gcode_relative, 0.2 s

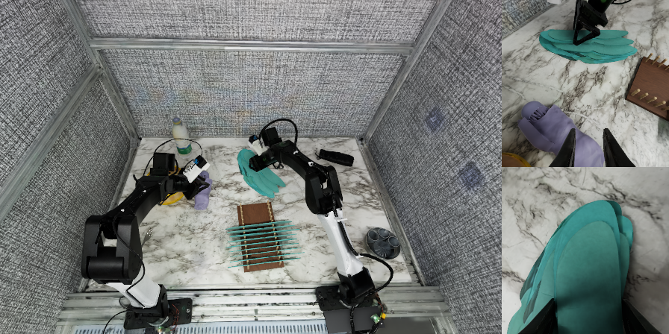R 568 -56 22, 38 40 -83, 58 -81 -12, 64. L 398 162 136, 41 -66 -63, -84 -54 1, 26. Camera -123 50 896, 61 -7 -79, -8 -100 3

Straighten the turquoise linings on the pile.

T1 G91 G1 X-0.5 Y-0.3 Z-1.0 A-0.1 B0.2 C0.0 S60.7
